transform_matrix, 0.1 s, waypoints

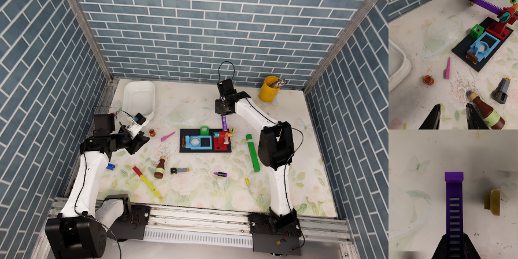R 518 -86 82, 49 5 -87, 9 -100 -1, 18. L 270 250 183, 55 -49 -68, -67 -74 0, 33. Camera -107 35 911, 51 2 -86, 7 -100 2
right matrix: 0.866 0.092 0.491 0.518 0.075 -0.996 0.054 -0.086 0.494 -0.010 -0.870 0.082; gripper: 0.018
left matrix: 0.502 -0.668 0.550 0.270 -0.452 -0.745 -0.491 0.250 0.737 -0.002 -0.676 0.183; gripper: 0.033

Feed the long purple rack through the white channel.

right matrix: 0.873 0.080 0.480 0.508 0.061 -0.997 0.054 -0.085 0.483 -0.018 -0.875 0.081; gripper: 0.004
left matrix: 0.498 -0.671 0.549 0.270 -0.455 -0.741 -0.493 0.250 0.738 -0.005 -0.675 0.183
